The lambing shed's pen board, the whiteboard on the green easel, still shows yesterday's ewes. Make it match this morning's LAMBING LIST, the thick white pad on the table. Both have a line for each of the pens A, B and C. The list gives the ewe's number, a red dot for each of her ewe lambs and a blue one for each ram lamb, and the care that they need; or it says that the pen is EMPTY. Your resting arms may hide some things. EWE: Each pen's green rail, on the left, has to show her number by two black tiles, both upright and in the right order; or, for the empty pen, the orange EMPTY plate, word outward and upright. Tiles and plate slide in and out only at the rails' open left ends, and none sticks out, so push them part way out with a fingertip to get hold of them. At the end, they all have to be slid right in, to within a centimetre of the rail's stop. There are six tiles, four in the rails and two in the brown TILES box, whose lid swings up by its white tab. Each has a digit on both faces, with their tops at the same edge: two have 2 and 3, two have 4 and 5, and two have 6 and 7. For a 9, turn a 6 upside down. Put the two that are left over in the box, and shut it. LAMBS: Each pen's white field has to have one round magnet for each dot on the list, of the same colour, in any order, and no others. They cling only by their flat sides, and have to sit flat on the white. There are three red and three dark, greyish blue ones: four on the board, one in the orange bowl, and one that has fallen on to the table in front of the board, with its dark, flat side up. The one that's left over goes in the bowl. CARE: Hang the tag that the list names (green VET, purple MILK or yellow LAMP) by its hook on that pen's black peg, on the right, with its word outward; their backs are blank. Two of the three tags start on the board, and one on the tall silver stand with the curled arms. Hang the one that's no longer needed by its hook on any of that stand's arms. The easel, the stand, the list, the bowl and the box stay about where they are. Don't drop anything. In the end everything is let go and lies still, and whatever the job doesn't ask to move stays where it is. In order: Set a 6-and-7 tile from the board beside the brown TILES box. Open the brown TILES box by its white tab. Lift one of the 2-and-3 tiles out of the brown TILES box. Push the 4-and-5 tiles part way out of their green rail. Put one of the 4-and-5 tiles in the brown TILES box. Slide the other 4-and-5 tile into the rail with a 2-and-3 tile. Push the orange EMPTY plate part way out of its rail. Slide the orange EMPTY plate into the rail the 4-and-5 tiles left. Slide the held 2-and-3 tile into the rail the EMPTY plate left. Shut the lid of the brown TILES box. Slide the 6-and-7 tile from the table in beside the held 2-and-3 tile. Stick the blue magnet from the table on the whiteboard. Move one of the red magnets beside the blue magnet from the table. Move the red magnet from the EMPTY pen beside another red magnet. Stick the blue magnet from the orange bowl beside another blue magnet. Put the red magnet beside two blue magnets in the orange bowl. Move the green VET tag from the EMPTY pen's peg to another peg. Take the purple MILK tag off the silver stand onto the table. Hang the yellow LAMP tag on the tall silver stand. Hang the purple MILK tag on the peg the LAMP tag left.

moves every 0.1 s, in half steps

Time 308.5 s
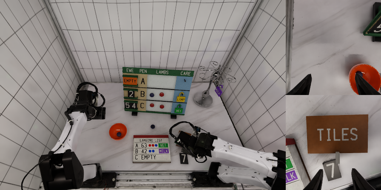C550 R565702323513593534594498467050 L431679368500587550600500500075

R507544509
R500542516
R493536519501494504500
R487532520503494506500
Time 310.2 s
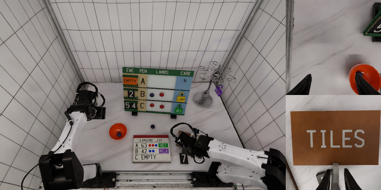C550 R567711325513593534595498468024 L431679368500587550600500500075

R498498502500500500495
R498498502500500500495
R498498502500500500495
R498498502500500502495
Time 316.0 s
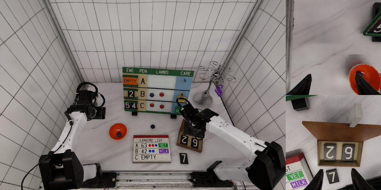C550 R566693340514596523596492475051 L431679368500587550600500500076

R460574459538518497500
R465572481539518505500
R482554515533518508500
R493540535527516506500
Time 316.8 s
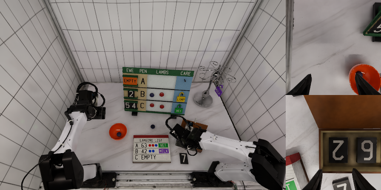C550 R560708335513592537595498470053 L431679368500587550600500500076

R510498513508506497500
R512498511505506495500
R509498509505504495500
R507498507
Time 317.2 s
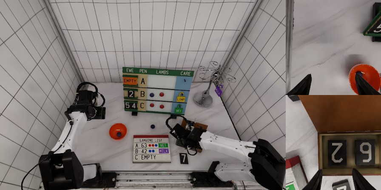C550 R561708336515591539595498468053 L431679368500587550600500500076

R503498504
hold
hold
hold
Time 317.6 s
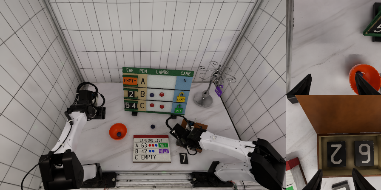C550 R562707337516590540594497467053 L431679368500587550600500500076

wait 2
R502514502500498502500
R505530503501496504500
R508538511
R504538518498494502500
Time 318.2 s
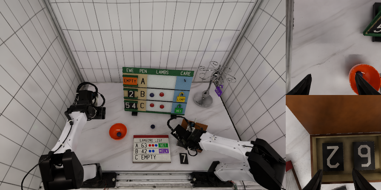C550 R564711337517590540594497466053 L431679368500587550600500500076

R492534517501494504500
R487534512501492506500
R486524504499492506500
R488512504499494506500
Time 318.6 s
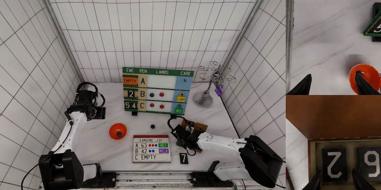C550 R564715340516590541594498467053 L431679368500587550600500500076

R492510497496494503500
R492506497497494505500
R493506495496496503500
R493506495496496503500
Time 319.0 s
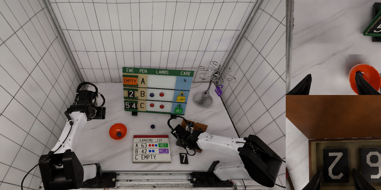C550 R563716340515590541594499467053 L431679368500587550600500500076

R495506495
R497504496
R499502496
R500500498
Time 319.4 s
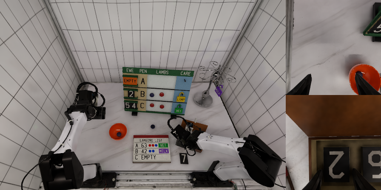C550 R563716339514591540595499468053 L431679368500587550600500500076

R500500500
hold
R500500500500500500482
R500500500500500500482
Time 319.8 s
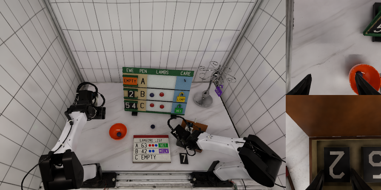C550 R563716339514591540595499468044 L431679368500587550600500500076

R502500500500500500489
R502500500500500500492
R502500500500500500492
R502500500500500500492
R502474498 L519504505505514505492
R501448496 L538510511510526513492
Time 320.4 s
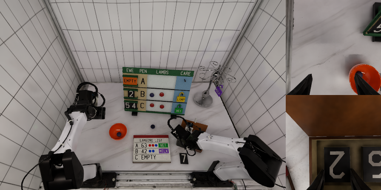C550 R563716339514591539595499469043 L432679368500587550600501498071

R511404494501508506490 L566518521521548523481
R518368500506516513490 L586526526529562534486
R553354505509536525490 L595520533538570541478
R589360500509554533490 L595510543547572546486
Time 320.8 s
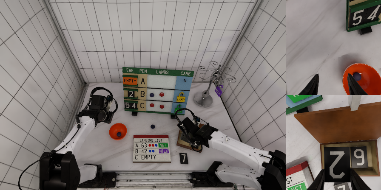C550 R567697341509589544591511459043 L447685369506583556593515467045

R602386506507562537490 L594504550553570549478
R591404514507558539490 L594500550557568551485
R570430537508550541490 L596498551562564552478
R557444559510546543490 L598498551562562552485
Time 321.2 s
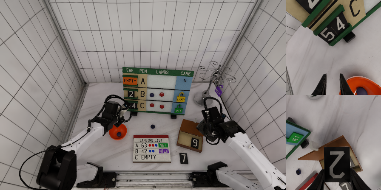C550 R584683344508589545566529430043 L464690373513571569568544442017

R537460564511532539490 L600500549564560554486
R519468566515520532490 L599496547568558553494
R499472551515508522490 L601490547572554553500
R491468538516500514490 L603484546576552550500
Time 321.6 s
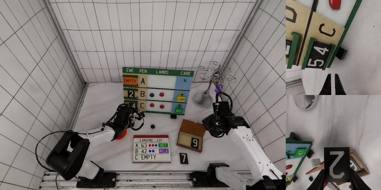C550 R589683350503590543551536422043 L481696378522557579531573439005

R490466530515498508490 L600478549577548546500
R493466525515498504490 L594476552576544542500
R495468525514500502490 L565472562563532530500
R497468525514500502490 L542470569551522517500
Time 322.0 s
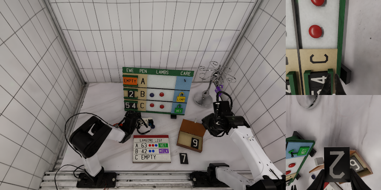C550 R589682351500589545550539423043 L494702384530543585500589455005

R499472520512500502490 L523458576539512505500
R498482512508500501490 L512456575530506498500
R501492506 L500468559522504495500
R500498502 L496482543514504496500
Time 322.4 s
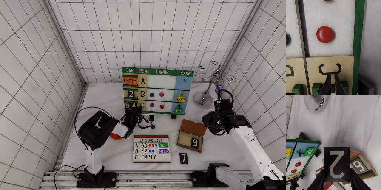C550 R588679353500587549550543425043 L495699394531534589497594465005

L497488525510504497500
L502488514508504497500
L505484507507504495500
L505484505507504495500
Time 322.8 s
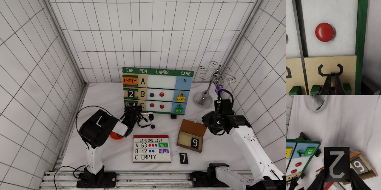C550 R588679353500587549550543425043 L495700396532533589496594466005

L503486506507502495500
L501488506506502497500
L499494504
L498496502
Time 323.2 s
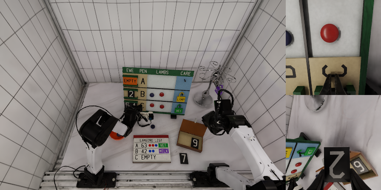C550 R588679353500587549550543425043 L495698396534530589498595469005

hold
hold
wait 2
L486504500
L472504502
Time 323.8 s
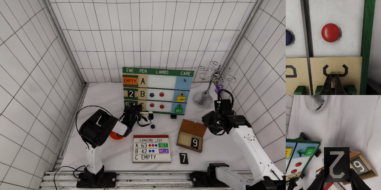C550 R588679353500587549550543425043 L494698397534530589498595469005

L458506502500498500500
L451508497
L451508495
L451504495
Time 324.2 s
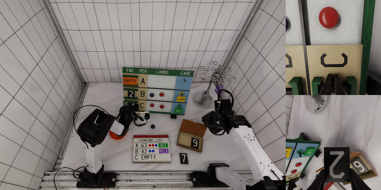C550 R588679353500587549550543425043 L489699398535530589498595469005

L462490471
L466480446
L435452456502498502540
L401430483502500502540
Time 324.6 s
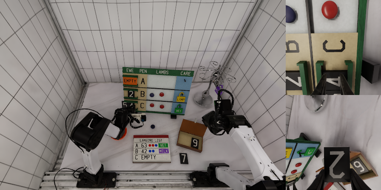C550 R588679353500587549550543425043 L484697393534530589498595469022

L360452511500500502540
L345492515495502505540
L392560507487508506536
L442598502486514502517
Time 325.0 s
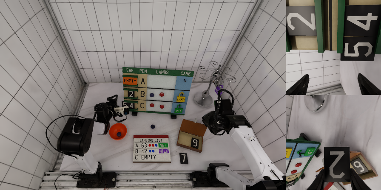C550 R589679353500587549550543425043 L454690400526526593500596473086

L506588499488516500500
L542550496496514499500
L542498498506510497500
L530482500508506499500
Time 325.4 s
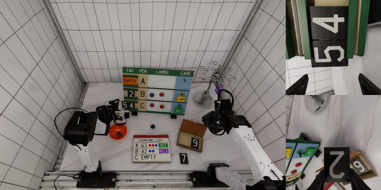C550 R589679353500587549550543425043 L457700399532530590498595468087

L514492498
L508498499
L508498497
L508500497
L506500497
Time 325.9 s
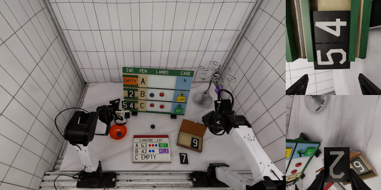C550 R589679353500587549550543425043 L458699399533530590498595469087

hold
L517500504
L533502508
L531502508
